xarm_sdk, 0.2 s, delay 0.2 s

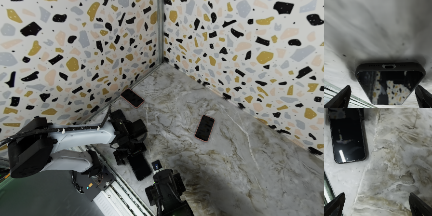R 161 36 78, 20 41 -89, 91 -41 1, 93. L 151 215 23, -10 -27 -96, 95 -30 -1, 92. Camera 120 2 769, 38 35 -86, 67 -74 0
right.set_servo_cartesian([161.2, 35.5, 77.8, 179.3, -27.2, 66.1])
right.set_gripper_position(850)
left.set_servo_cartesian([150.8, 214.9, 23.0, -179.3, 16.4, 72.6])
left.set_gripper_position(846)

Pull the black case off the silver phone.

right.set_servo_cartesian([160.3, 34.6, 76.9, 179.7, -26.9, 66.2])
left.set_servo_cartesian([157.5, 215.3, 9.4, -180.7, 15.1, 73.3])
left.set_gripper_position(850)
